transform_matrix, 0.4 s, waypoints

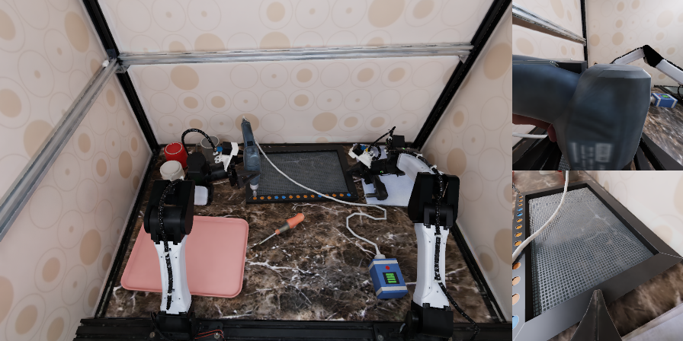R 568 -248 33, 32 74 -59, 91 -40 -1, 0. L 467 123 196, 23 -97 6, -97 -23 -1, 77. Camera -143 84 877, 65 3 -76, 2 -100 -3
right matrix: 0.242 0.915 0.323 0.568 0.535 -0.404 0.742 -0.248 0.809 -0.007 -0.587 0.033; gripper: 0.000
left matrix: -0.028 -0.973 0.230 0.467 0.058 -0.231 -0.971 0.123 0.998 -0.013 0.063 0.196; gripper: 0.077

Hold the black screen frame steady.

right matrix: 0.270 0.911 0.313 0.565 0.555 -0.412 0.723 -0.250 0.787 -0.021 -0.617 0.021
left matrix: 0.008 -0.974 0.224 0.469 0.060 -0.224 -0.973 0.124 0.998 0.021 0.056 0.181; gripper: 0.036
